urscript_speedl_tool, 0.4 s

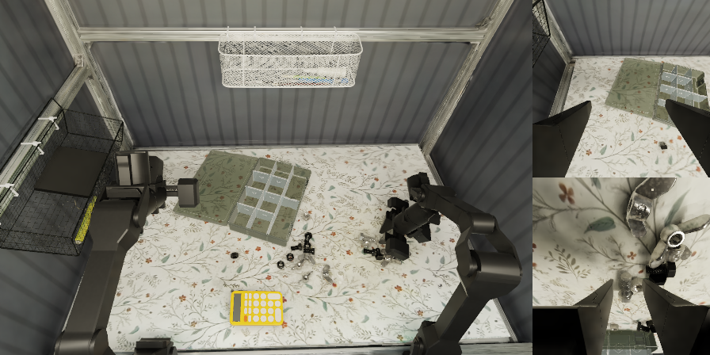R 350 845 462, -33 94 9, -28 -1 -96, 33. L -242 595 459, 0 65 76, 100 -1 1, 86. Camera 887, 0 77 63, 100 0 0

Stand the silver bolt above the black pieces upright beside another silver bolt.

speedl(in_tool([-0.014, -0.002, 0.019, 0.01, 0.10, -0.03]), a=5) # right
rq_move(191) # right
speedl(in_tool([0.000, 0.000, 0.000, 0.00, 0.00, 0.00]), a=5) # left
rq_move(0) # left
